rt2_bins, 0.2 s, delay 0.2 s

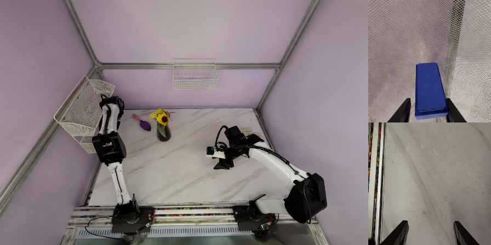R 211 -115 152, -2 54 -84, 100 -3 -4, 55. L 407 510 179, -11 65 -75, -3 -76 -65, 41. Camera -127 59 890, 64 -2 -77, -2 -100 1

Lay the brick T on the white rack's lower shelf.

0 128 128 128 128 128 128 101 126 118 139 138 118 116 140
